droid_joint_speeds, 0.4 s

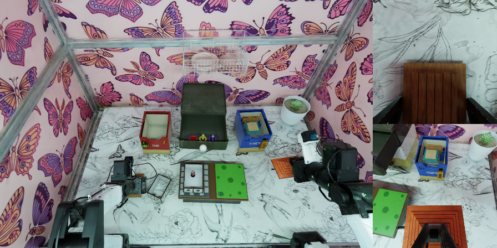R joints 3 44 58 -56 -3 -3, 234 -281 274, 74 10 -67, 14 -99 0, 16. L joints 1 78 24 -7 -1 1, 277 309 16, 49 1 -87, 1 -100 -1, 80. Camera -123 71 906, 64 0 -77, -1 -100 -1

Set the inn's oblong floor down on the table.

[0.00, 0.00, 0.00, 0.00, 0.00, 0.00, 0.90, -0.01, -0.01, -0.01, 0.00, -0.02, -0.02, 0.00]
